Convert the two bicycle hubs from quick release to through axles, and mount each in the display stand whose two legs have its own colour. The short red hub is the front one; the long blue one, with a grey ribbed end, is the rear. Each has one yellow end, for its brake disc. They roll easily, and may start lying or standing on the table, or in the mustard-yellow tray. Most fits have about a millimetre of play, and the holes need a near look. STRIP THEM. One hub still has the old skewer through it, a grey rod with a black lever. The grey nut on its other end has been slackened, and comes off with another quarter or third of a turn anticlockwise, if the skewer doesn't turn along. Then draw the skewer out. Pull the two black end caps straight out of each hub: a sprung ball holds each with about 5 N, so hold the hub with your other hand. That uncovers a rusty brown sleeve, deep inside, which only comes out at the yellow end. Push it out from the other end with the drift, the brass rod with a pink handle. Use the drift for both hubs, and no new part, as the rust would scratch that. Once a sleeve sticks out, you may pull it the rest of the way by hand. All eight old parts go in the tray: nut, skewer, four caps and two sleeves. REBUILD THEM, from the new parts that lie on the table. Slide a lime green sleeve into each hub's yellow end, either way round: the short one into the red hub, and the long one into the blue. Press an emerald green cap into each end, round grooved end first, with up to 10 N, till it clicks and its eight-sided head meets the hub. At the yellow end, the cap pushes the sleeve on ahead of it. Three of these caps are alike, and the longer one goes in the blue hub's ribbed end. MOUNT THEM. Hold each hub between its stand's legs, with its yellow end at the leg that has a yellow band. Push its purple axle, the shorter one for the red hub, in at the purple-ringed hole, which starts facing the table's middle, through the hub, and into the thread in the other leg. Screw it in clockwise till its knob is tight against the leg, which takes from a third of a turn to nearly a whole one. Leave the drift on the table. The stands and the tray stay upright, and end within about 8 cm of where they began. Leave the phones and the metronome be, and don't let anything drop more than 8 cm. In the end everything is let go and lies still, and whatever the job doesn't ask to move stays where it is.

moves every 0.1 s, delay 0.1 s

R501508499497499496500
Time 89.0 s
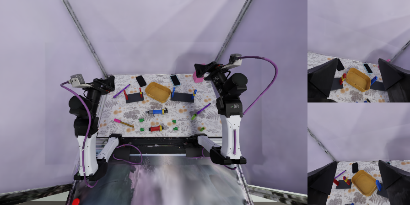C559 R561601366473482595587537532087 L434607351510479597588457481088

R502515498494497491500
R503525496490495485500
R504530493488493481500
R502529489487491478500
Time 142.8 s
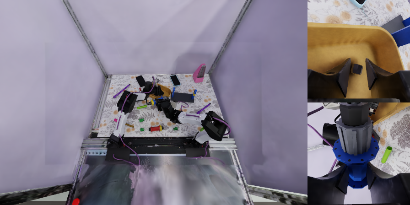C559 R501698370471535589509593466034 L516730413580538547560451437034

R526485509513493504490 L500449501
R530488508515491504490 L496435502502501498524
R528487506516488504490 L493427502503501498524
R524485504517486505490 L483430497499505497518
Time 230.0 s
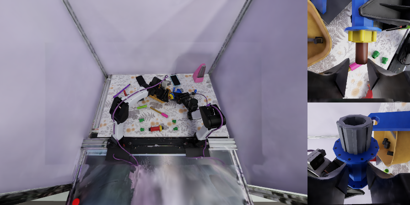C559 R538697387451502587501600498034 L522701373574566512551455427039

L508489503503501496500
L508490503503501496500
L508490503503501496500
L507492502503501496500
L505493502503501497500
L503495502502501497500
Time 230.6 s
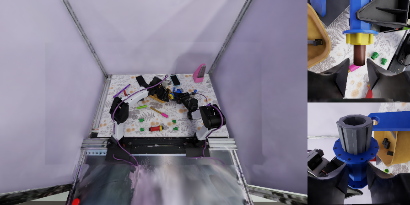C559 R538697387451502587501600498034 L524700373575565512550455426039

L502496501
L501498500
hold
hold
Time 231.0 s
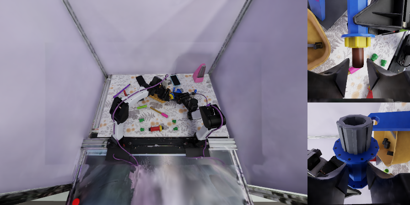C559 R538697387451502587501600498034 L525698374577563513549455425039

L498500499
L498501499
L498501499
L498501499
L498501499
L498501499
L498501499
L498501499
L498501499
L499501499
L499501499
L501501500500499502500
L502502502501499502500
L502502502501499502500
L502502503501499502500
L502502503501499502500
L502502503501499502500
L501502503501499502500
L501502503501498502500
L501501503
L501501503
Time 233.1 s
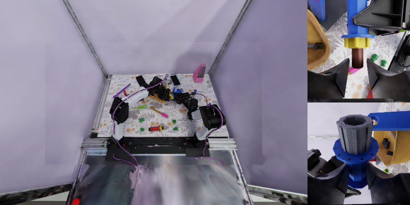C559 R538698387451502587501600498034 L525699374577563513549456425039

L501500503
L501500503
L501501502
L501503500
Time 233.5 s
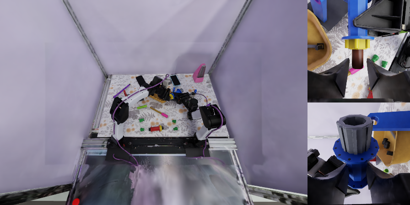C559 R538698387451502587501600498034 L525698375576563515550457425039

L500504500
hold
hold
hold
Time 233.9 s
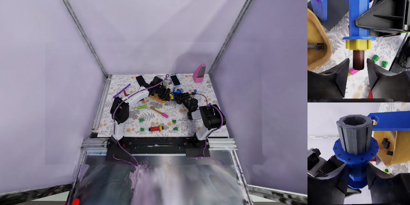C559 R538698387451502587501600498034 L525699375576564515550457425039

L500500499500501500462
L500500500500501500462
L500500500500501500475
L500500500500501500480
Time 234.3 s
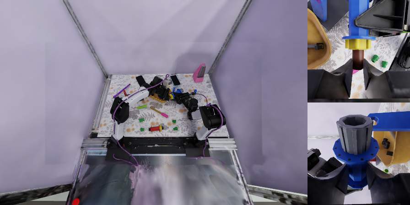C559 R538698387452502587501600498034 L525699375576564514551457425022

L500500500500501500479
L500499500500501500479
hold
hold
hold
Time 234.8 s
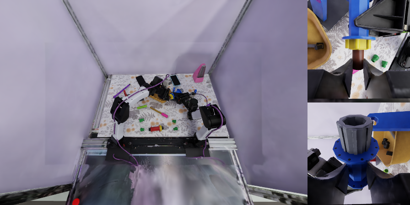C559 R538698387452502587501600498034 L525699375575564514551457425022

hold
L496500497
L491500494
L485500490
L480500484
R500498500 L474499480
R502496502 L469498479
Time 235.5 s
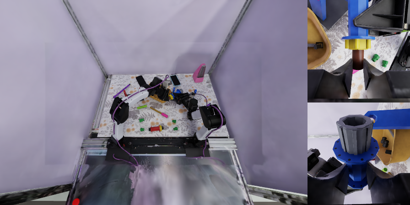C559 R537698386450503586502600497034 L524700373576563514550457425022

R506496504501503501490 L467498478
R509496506501504501490 L466498478
R508496506501504500490 L468498478
R505497505501503500490 L469499479
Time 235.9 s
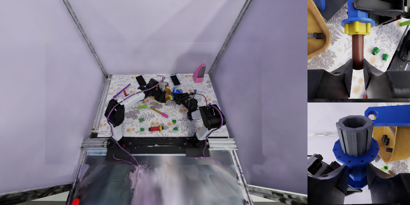C559 R537698386449503586501600497034 L517699369576563514549457424022

R502497503 L470499478
R500497502 L470499478
R497497500 L470497491500498501490
R494497498 L470494505501497502490
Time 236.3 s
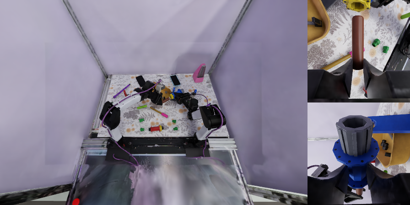C559 R539698387453503588501600497034 L510700364575564513550457424022

R494497497501497500490 L474495523503495504490
R494497497501497500490 L477497533503494506490
R494497498 L484495540504494506490
R496497498 L492505545505492509490
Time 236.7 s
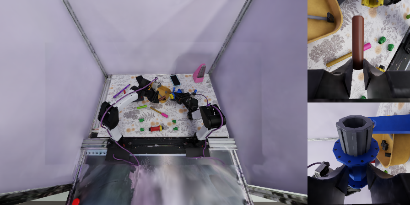C559 R540698387454503589501600497034 L504698371573566517553460425022

R496497498 L495515544504491511490
R497497499 L499519543504490512490
R497497499 L505523539504489512490
R498498499 L511524536505489512490
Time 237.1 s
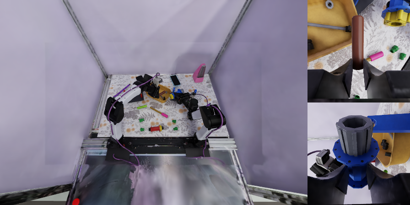C559 R539698387453503588501600497034 L504702384566571524561467427022

R499498500 L516526532505489512490
L522529524505489510490
L524529517504489509490
L521526513504489507490
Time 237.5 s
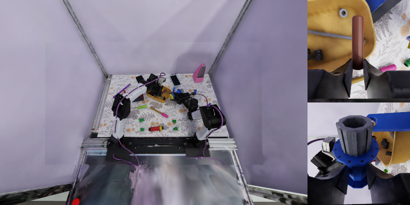C559 R539698387452503588501600498034 L510712393556577530568477430022

L516513515505490504490
L511509515506491502490
L507507514506492500490
L507508512505493499490
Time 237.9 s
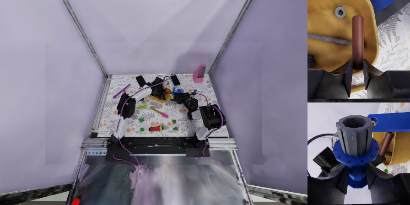C559 R539698387452503588501600498034 L514720393550581532572482433022

L507510510504494499490
L506509506503495500490
L503510505502495500490
L502512502502496500490
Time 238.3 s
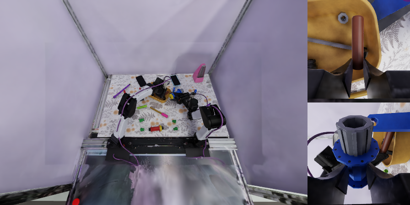C559 R539698387452502588501600498034 L516721396549579536573484434022

L502513502501496500490
L501515501501496500490
L499518500500496500490
L498518499500496501490
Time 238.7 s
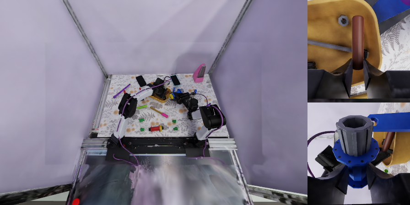C559 R539698387452502588501600498034 L517722397550578537574484434022

L498515498500496501490
L499511499500496501490
L499509499500496500490
L498509499500496500490
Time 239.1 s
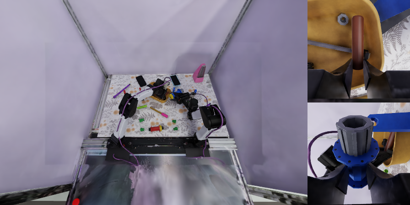C559 R539698387452502588501600498034 L517724396550579537574484434022

L498509499500496500514
L498507499500497501512
L499502500501498500511
hold
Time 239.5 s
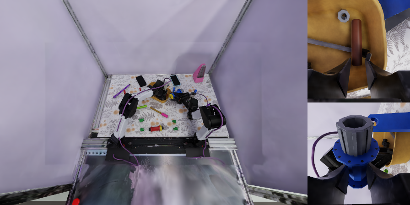C559 R539698387452502588501600498034 L516727396548579538575484436034

hold
L499498500
L500496500
L500496500
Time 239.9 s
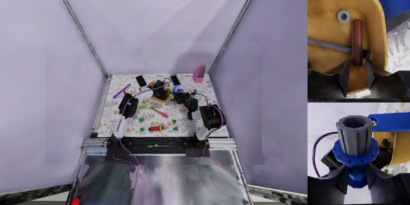C559 R539698387452502588501600498034 L516727396548579538576484437034

L500496500
L500497500
L500497500
L500497500
L500497500
L500497500
L500497500
L500497500
L500497500
L500497500
L500497500
L500497500
L500497500
L500497500
L500497500
L500497500
L500497500
L500497500
L500497500
L500497501
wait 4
L500490501
L500480501
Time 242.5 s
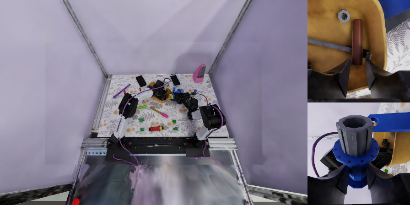C559 R539698387452502588501600498034 L516727396548579538576485437034

L500467501
L501455502
L496450500502501499510
L489452497501502499510
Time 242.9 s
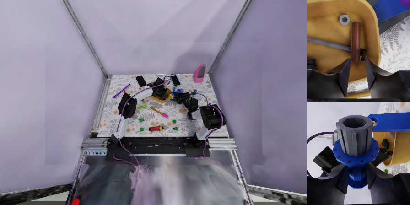C559 R539698387452502588501600498034 L517718396549578539576485437035

L475465490502505499508
L466476485503509499500
L462486484503510498500
L459498485504511497500
